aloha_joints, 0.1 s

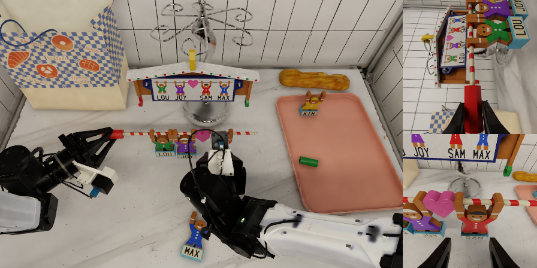R joints 56 97 49 11 51 28, 331 -41 132, 92 -1 -38, 1 -100 3, 48. L joints 7 102 25 77 54 87, 374 207 154, 67 -74 0, -4 -4 -100, 20. Camera 4 5 714, 56 -1 -83, -1 -100 1
[0.115, 1.788, 0.435, 1.344, 0.944, 1.517, 0.21, 0.983, 1.688, 0.851, 0.188, 0.882, 0.493, 0.51]

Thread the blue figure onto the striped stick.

[0.115, 1.788, 0.435, 1.344, 0.944, 1.518, 0.00, 1.021, 1.642, 0.968, -0.211, 0.846, 0.723, 0.52]
